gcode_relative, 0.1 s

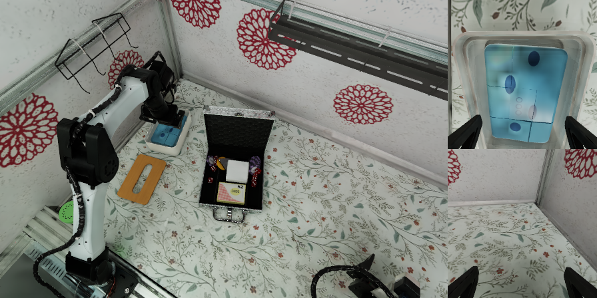R 358 -346 116, 92 -32 -22, -31 -95 7, 93. L 478 421 76, 13 4 -99, 25 -97 -1, 92. Camera 154 -3 764, 42 24 -87, 49 -87 -1

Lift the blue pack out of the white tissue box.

T2 G91 G1 X-0.2 Y-0.3 Z-1.9 A0.0 B0.0 C0.0 S92.2
